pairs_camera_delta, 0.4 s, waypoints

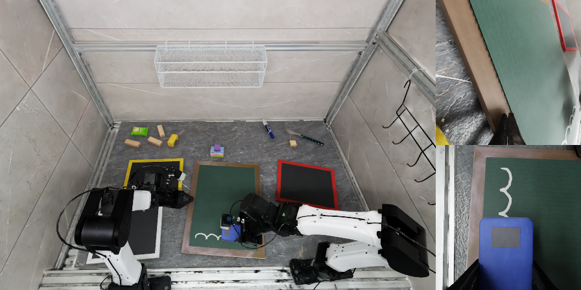R 72 309 805, -52 48 70, 6 -80 60, 54. L -114 223 934, 75 17 64, 66 -11 -74, 0. Camera 898, 1 -62 -78

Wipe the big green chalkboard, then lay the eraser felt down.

R: position x=-3 y=+12 z=+13 rotation rx=-0.7 ry=+2.6 rz=-1.4 grip=-16 | L: position x=-4 y=+15 z=+6 rotation rx=-2.1 ry=-2.1 rz=+0.7
